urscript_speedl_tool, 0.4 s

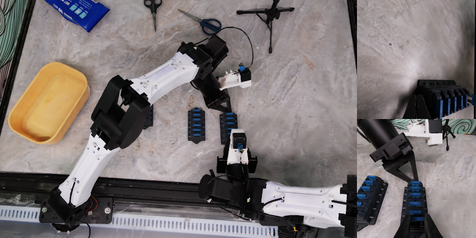R 130 785 192, 2 38 92, 100 -5 -1, 17. L 124 826 296, 56 72 -40, 11 -55 -83, 0. Camera 845, -3 95 31, 100 3 0

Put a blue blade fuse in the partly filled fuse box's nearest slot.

speedl(in_tool([0.001, 0.001, 0.000, 0.00, 0.01, 0.02]), a=5) # right
rq_move(248) # right
speedl(in_tool([0.000, 0.000, 0.000, 0.00, 0.00, 0.00]), a=5) # left
rq_move(255) # left
